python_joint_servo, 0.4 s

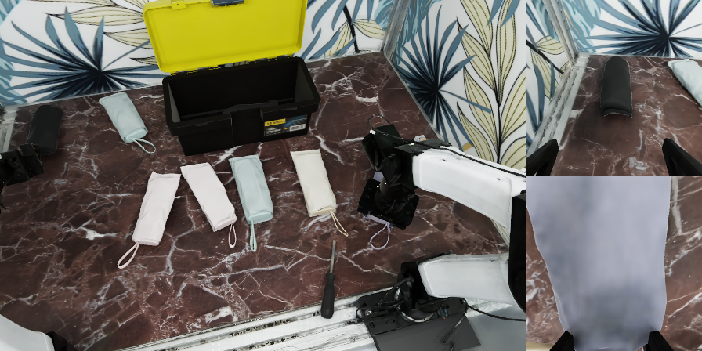R joints 3 69 32 -47 6 42, 182 -314 34, 9 -11 -99, -64 -77 2, 51. L joints 21 100 50 21 15 8, 462 428 119, 87 5 -49, 6 -100 1, 93. Camera -104 8 722, 54 -12 -83, -23 -97 0
right.servo_j([0.047, 1.203, 0.553, -0.820, 0.104, 0.732])
right.gripper.move(0.051)
left.servo_j([0.361, 1.750, 0.879, 0.358, 0.255, 0.133])
left.gripper.move(0.093)

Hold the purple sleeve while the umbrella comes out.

right.servo_j([0.100, 1.123, 0.770, -1.078, 0.106, 0.659])
right.gripper.move(0.010)
left.gripper.move(0.094)
